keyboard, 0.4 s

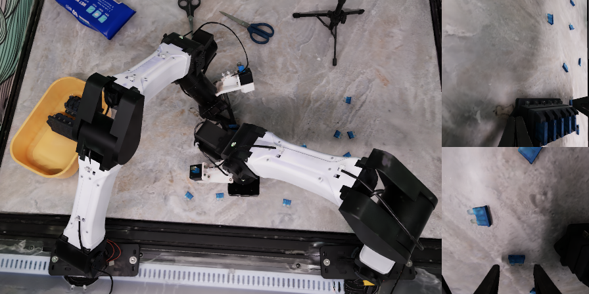R 28 819 180, 1 100 -1, 3 1 100, 35. L 1 826 335, 59 70 -41, 13 -58 -80, 0. Camera 845, -3 95 31, 100 3 0

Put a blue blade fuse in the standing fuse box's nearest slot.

R> f9 s1
